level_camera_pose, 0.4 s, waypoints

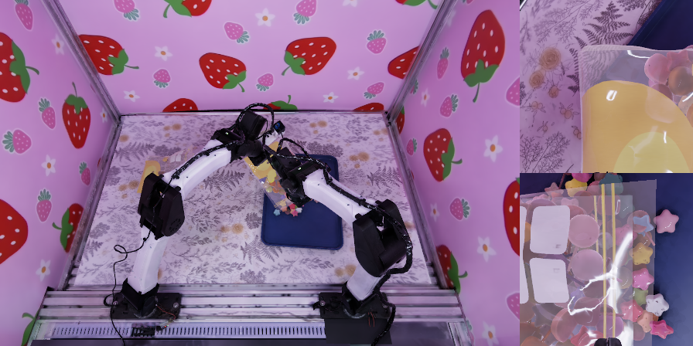R 108 874 496, 10 92 39, 57 27 -78, 2. L 3 832 634, 38 78 50, 56 24 -80, 3. Camera 979, -1 84 55, 100 1 0
R527718374510592539557527422002 L501708409538578550556524420003

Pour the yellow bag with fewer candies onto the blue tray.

R525718376504590543555534424000 L501701409529571564550546427000
